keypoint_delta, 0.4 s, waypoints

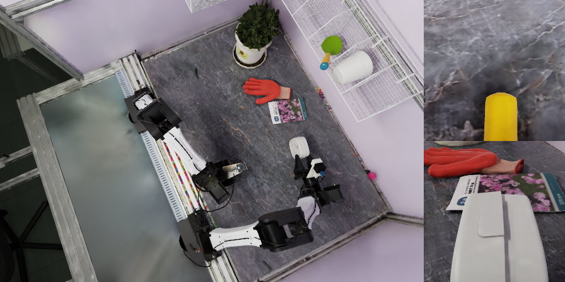R 386 880 106, -18 17 97, 98 4 18, 39. L 93 917 49, 63 74 22, 32 1 -95, 49. Camera 941, 0 98 19, 100 0 0

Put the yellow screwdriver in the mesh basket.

R500500500504500501496500499 L500508501496506494495504503
